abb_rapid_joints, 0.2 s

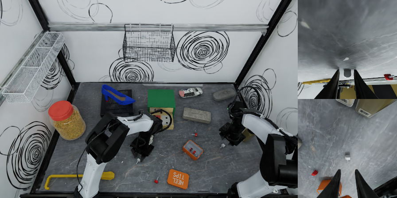R joints -7 91 58 -54 3 48, 274 -344 70, 5 -7 -100, -81 -59 0, 34. L joints -42 121 79 -70 4 -11, 207 99 17, -32 18 -93, -51 -86 0, 34. Camera -117 58 861, 64 -1 -76, 0 -100 1
T_ROB_R: MoveAbsJ [-7.2,90.9,57.8,-53.9,2.7,47.6], vmax, fine, tool0;
T_ROB_R: g_MoveTo 33.8;
T_ROB_L: MoveAbsJ [-42.3,120.9,79.2,-69.9,4.4,-11.1], vmax, fine, tool0;
T_ROB_L: g_MoveTo 33.8;

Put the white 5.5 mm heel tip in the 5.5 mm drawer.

T_ROB_R: g_MoveTo 34.1;
T_ROB_L: MoveAbsJ [-42.4,121.1,79.4,-70.2,4.4,-11.1], vmax, fine, tool0;
T_ROB_L: g_MoveTo 29.9;
